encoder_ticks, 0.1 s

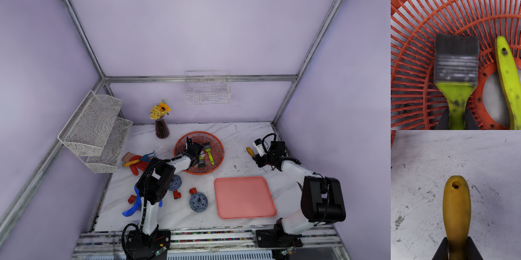R joints -4 92 52 -13 -19 -23, 397 -276 75, 59 28 -76, 42 -91 -1, 20. L joints -31 115 70 -13 -22 -30, 436 118 25, 61 8 -79, 10 -99 -2, 16. Camera -109 88 906, 66 -1 -75, -1 -100 0
1999,3093,2636,1899,1833,1792,20,1700,3358,2846,1898,1793,1706,16

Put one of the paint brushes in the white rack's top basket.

1999,3093,2636,1899,1833,1792,0,1714,3263,2906,1762,1799,1721,0
